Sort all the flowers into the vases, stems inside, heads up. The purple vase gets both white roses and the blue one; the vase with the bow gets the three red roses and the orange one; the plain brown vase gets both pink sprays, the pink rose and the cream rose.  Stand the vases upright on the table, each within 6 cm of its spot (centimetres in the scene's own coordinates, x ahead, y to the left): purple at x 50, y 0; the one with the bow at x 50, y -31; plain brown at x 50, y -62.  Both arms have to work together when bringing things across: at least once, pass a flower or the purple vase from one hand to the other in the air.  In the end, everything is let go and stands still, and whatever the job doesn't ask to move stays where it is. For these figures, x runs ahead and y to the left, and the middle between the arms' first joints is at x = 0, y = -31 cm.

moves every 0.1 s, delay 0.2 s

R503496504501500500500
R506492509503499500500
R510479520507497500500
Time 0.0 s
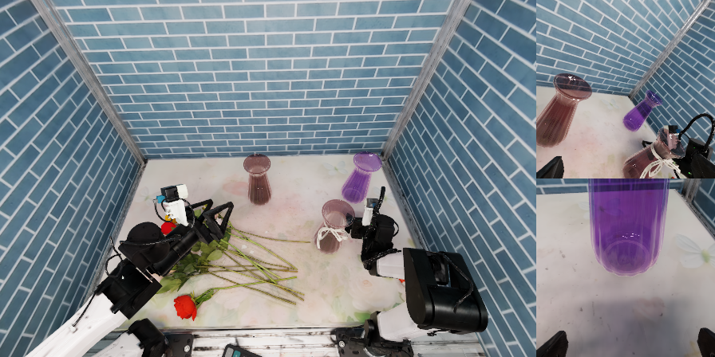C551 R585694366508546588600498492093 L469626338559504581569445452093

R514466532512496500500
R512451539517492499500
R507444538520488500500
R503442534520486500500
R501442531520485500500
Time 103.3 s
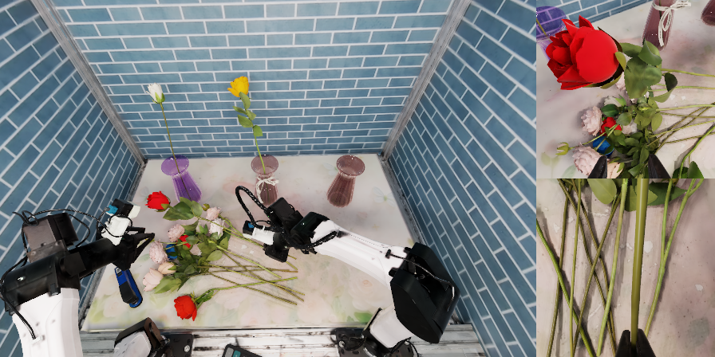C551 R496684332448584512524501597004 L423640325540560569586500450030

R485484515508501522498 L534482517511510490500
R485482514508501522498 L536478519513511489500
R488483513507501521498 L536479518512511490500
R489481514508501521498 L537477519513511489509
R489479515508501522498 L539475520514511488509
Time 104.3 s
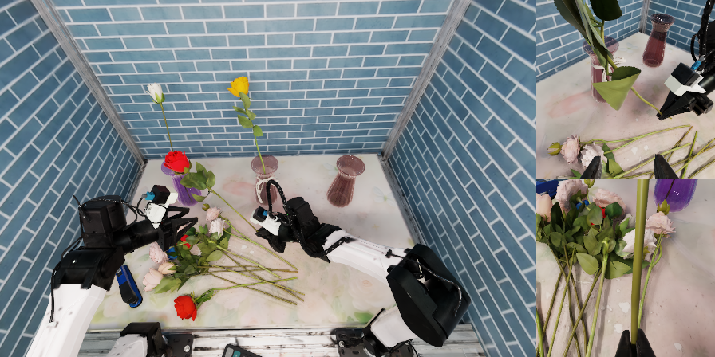C551 R490677342418552524529500596004 L451635336571537560566494425038

R497476511509500522498 L540472516516511487500
R499480510507499520498 L539472514515510488500
R500481510507499519498 L537472513515510488500
R501481508507499518498 L533471511515509489500
R502481506507499517498 L529473509514508489500
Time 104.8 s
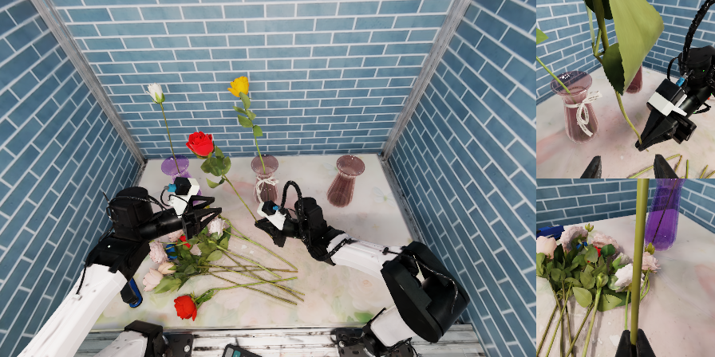C551 R490671346410532529530499595004 L466632341582523552555495416038

R502484504506500515498 L525476506513507490500
R502489502504500511498 L516479503511504492500
R503490502504500511498 L512481502509503494500
R505490504504500511498 L510483501508503495500
R506492504504501511498 L510486501507503495500
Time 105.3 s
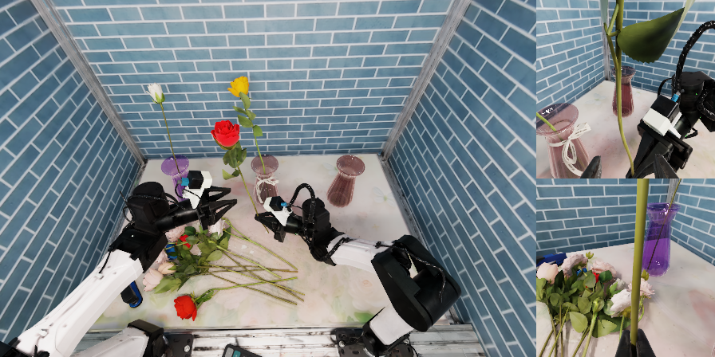C551 R490664349405514529529498596004 L476628345588511546546498411038

R506493503503501510498 L510487501507503496500
R505492502503500510498 L509486500507502496500
R506492502503500509498 L507487499506502496500
R507493503503501509498 L505488499505501497500
R506495502502501508498 L503489500505501497500
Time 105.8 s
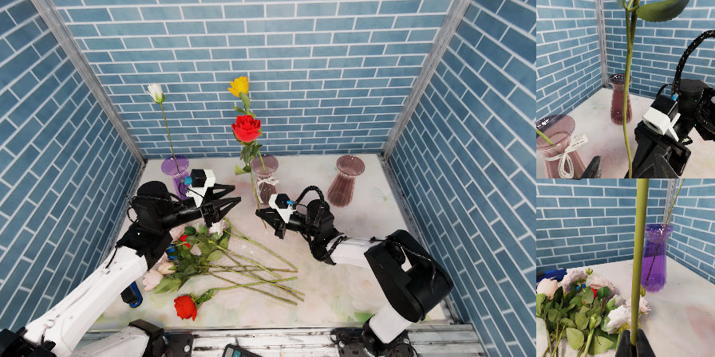C551 R491660351404503529529497596004 L479626346590506544544500410038

R505498500501501506498 L503490500504501498500
R504502499500501504498 L503491500504501498500
R504504499 L503491499504500498500
R504506500 L502491499504500498500
R504507500 L501493499503500499500
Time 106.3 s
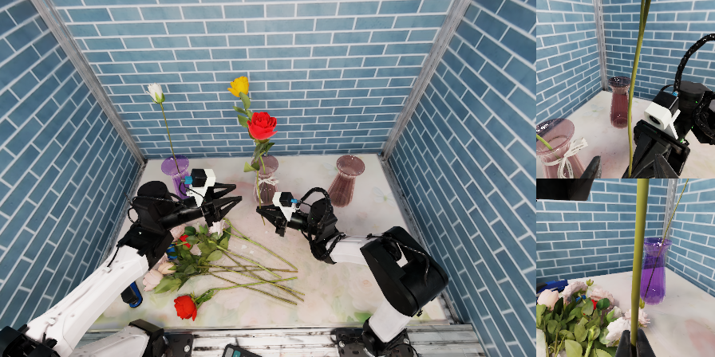C551 R491657351404495528528496596004 L480625346590504543543501410038

R503507500 L499495501
R502503501 L499497501
L499498501
R501498502 L499498501
L499498501
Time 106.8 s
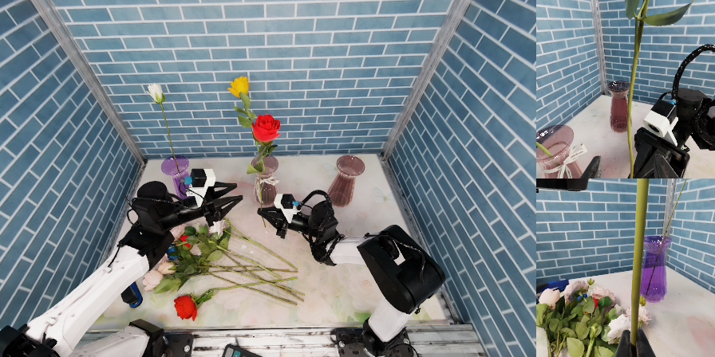C551 R492658351404494528528498596004 L481624346590502543542503410038

L500498501
L500498500
L500498500
L500498500
L500498500
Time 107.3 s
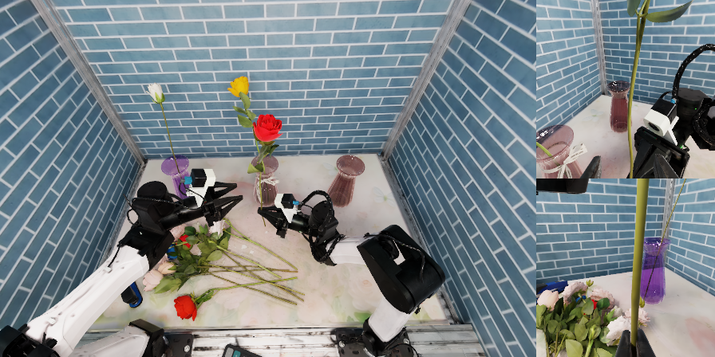C551 R492658351404493529529497596004 L481624346590502543542503410038

L500498500
hold
hold
hold
hold
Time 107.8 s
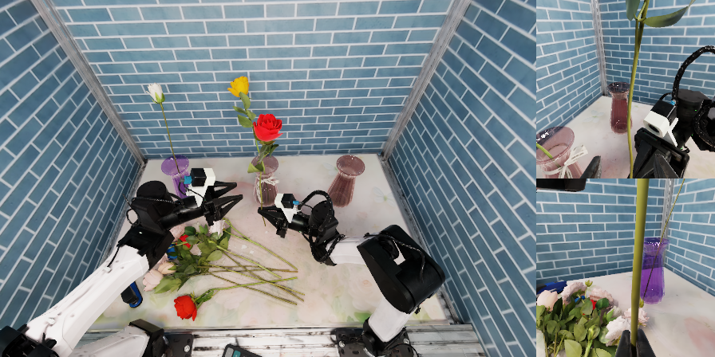C551 R492658351405493529529498596004 L481623346590502543542504410038

L507500503
L514499506
L524500510
L527503513
L525504514
L516501512
L512499511
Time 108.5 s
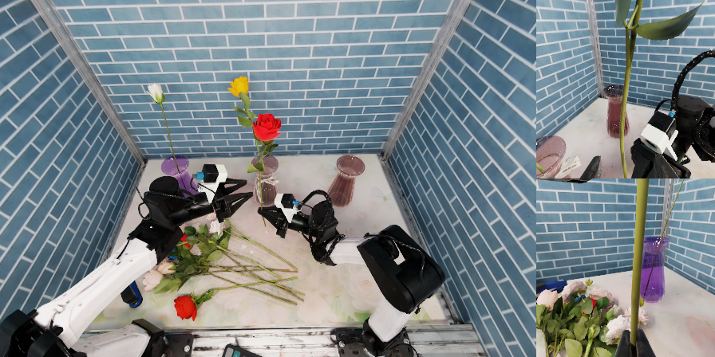C551 R492658351405494529529498596004 L488622348591503541541503409038

L511498509
L512499508
L511499507
L509499507
L509499507
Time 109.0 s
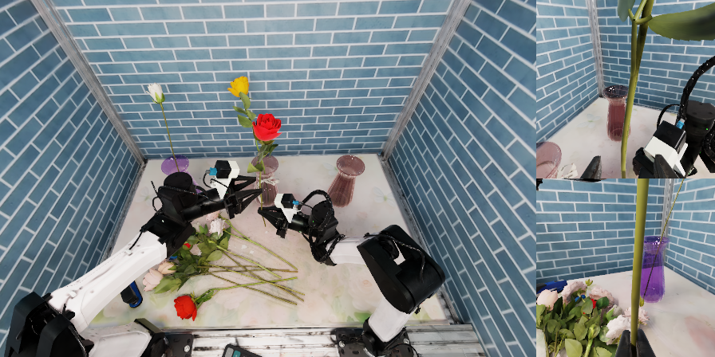C551 R492658351405494529529498596003 L493623351591503542542503409038

L509499506
L508499505
L506499504
L504498503
L503498503
